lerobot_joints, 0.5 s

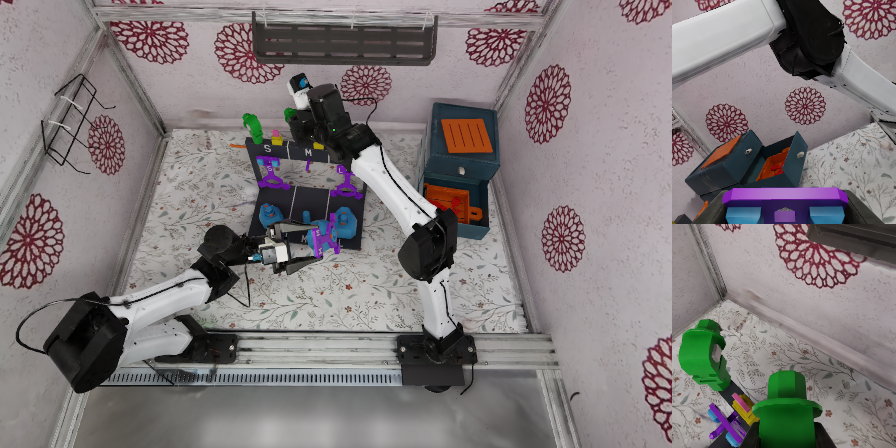R joints 35 121 125 -32 -2 3, 487 55 329, 70 54 -46, 59 -80 -4, 27. L joints -40 67 25 52 44 25, 171 3 296, 7 -99 14, -82 -14 -55, 64. Camera -150 -33 972, 48 -1 -88, 0 -100 2
{"right_j1.pos": 35.1, "right_j2.pos": 120.8, "right_j3.pos": 125.3, "right_j4.pos": -32.3, "right_j5.pos": -2.3, "right_j6.pos": 3.0, "right_grip.pos": 29, "left_j1.pos": -40.4, "left_j2.pos": 66.5, "left_j3.pos": 25.3, "left_j4.pos": 51.8, "left_j5.pos": 44.0, "left_j6.pos": 25.2, "left_grip.pos": 68}

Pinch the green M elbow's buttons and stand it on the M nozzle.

{"right_j1.pos": 35.0, "right_j2.pos": 119.2, "right_j3.pos": 117.4, "right_j4.pos": -25.6, "right_j5.pos": -2.0, "right_j6.pos": 3.3, "right_grip.pos": 0, "left_j1.pos": -40.4, "left_j2.pos": 66.5, "left_j3.pos": 25.3, "left_j4.pos": 51.8, "left_j5.pos": 44.0, "left_j6.pos": 25.2, "left_grip.pos": 24}
